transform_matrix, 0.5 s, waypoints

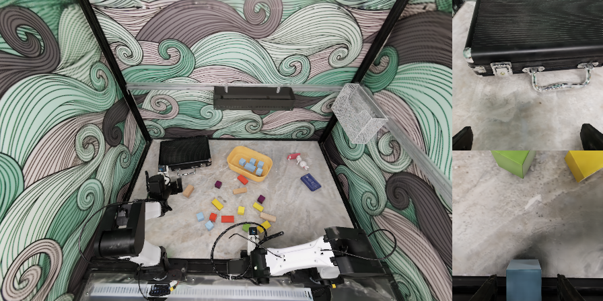R 53 -55 37, 39 0 -92, 3 -100 1, 51. L 377 335 78, 85 4 -53, 8 -100 5, 93. Camera -116 45 886, 66 1 -76, 2 -100 0
right matrix: 0.919 0.029 0.394 0.053 0.030 -1.000 0.004 -0.055 0.394 0.008 -0.919 0.037; gripper: 0.051
left matrix: 0.529 0.079 0.845 0.377 0.086 -0.996 0.039 0.335 0.845 0.052 -0.533 0.078; gripper: 0.093

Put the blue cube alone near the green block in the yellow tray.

right matrix: 0.916 0.029 0.399 0.053 0.028 -1.000 0.009 -0.051 0.399 0.003 -0.917 0.028; gripper: 0.052
left matrix: 0.528 0.078 0.846 0.377 0.086 -0.996 0.039 0.335 0.845 0.052 -0.532 0.078
